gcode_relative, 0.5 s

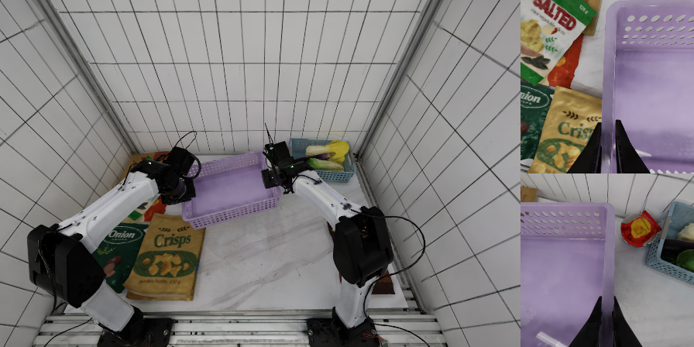R 469 -106 167, 61 20 -77, 30 -95 -1, 11. L 377 208 170, 37 12 -92, 29 -96 -1, 13. Camera -54 -65 801, 65 0 -76, 0 -100 0

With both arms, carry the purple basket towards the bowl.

T1 G91 G1 X29.5 Y28.3 Z-3.5 A-0.1 B-0.3 C-5.3 S0.0
T2 G91 G1 X57.6 Y34.9 Z-3.8 A-0.2 B-0.2 C-5.0 S0.0
